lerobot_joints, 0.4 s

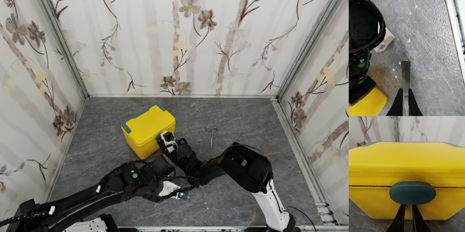R joints 52 128 60 58 11 2, 371 127 85, 74 65 -17, 65 -76 0, 12. L joints -53 63 45 -49 0 55, 149 105 121, 25 -31 -92, -89 29 -34, 9. Camera -137 79 879, 64 -1 -77, -1 -100 1
{"right_j1.pos": 52.3, "right_j2.pos": 127.8, "right_j3.pos": 60.4, "right_j4.pos": 58.0, "right_j5.pos": 11.4, "right_j6.pos": 2.3, "right_grip.pos": 13, "left_j1.pos": -53.2, "left_j2.pos": 62.6, "left_j3.pos": 45.3, "left_j4.pos": -48.8, "left_j5.pos": 0.0, "left_j6.pos": 55.0, "left_grip.pos": 9}

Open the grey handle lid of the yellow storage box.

{"right_j1.pos": 51.9, "right_j2.pos": 119.1, "right_j3.pos": 62.8, "right_j4.pos": 47.4, "right_j5.pos": 11.0, "right_j6.pos": 1.9, "right_grip.pos": 13, "left_j1.pos": -53.2, "left_j2.pos": 62.6, "left_j3.pos": 45.3, "left_j4.pos": -48.8, "left_j5.pos": 0.0, "left_j6.pos": 55.0, "left_grip.pos": 4}
